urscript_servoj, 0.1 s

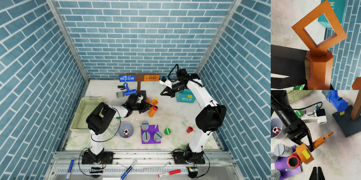R joints 7 107 105 -75 -45 -52, 372 -140 242, 8 72 -69, 91 -32 -24, 2. L joints -36 111 57 28 37 -76, 341 -66 116, 23 -91 -35, 13 -33 94, 23. Camera -128 61 883, 64 -1 -77, 0 -100 1
servoj([0.1189, 1.8722, 1.8395, -1.3043, -0.7847, -0.9090]) # right
rq_move(250) # right
servoj([-0.6253, 1.9379, 0.9900, 0.4930, 0.6438, -1.3239]) # left
rq_move(194) # left

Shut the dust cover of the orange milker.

servoj([0.1720, 1.9408, 1.8269, -1.1926, -0.7966, -0.9337]) # right
rq_move(255) # right
servoj([-0.6253, 1.9379, 0.9900, 0.4949, 0.6438, -1.3239]) # left
rq_move(255) # left
